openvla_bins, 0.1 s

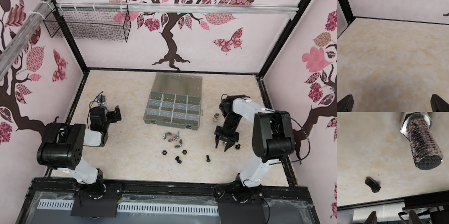R 247 164 877, -17 85 50, 92 31 -22, 35. L -310 -18 977, -8 -55 83, 100 -8 4, 88. Camera 897, 0 -55 -83

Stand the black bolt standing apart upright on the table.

118 134 130 129 120 116 103 128 128 128 128 128 128 255
